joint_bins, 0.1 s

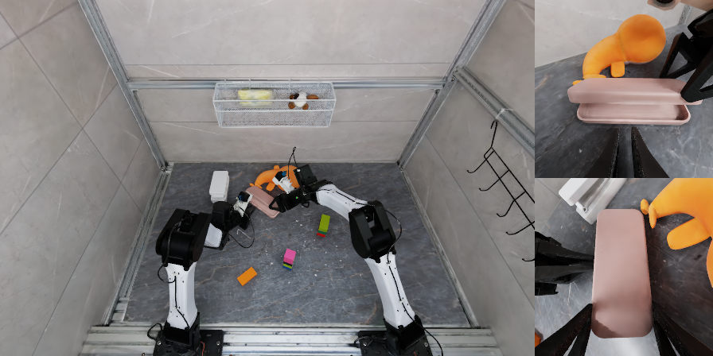R joints 27 139 109 -26 -35 -3, 480 36 49, 16 71 -68, 68 -58 -45, 68. L joints -11 122 47 50 26 12, 469 141 33, 72 -58 -37, -63 -78 0, 12. Camera -107 66 901, 65 1 -76, 1 -100 -1

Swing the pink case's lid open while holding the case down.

128 128 128 128 128 128 170 127 130 134 123 128 128 32
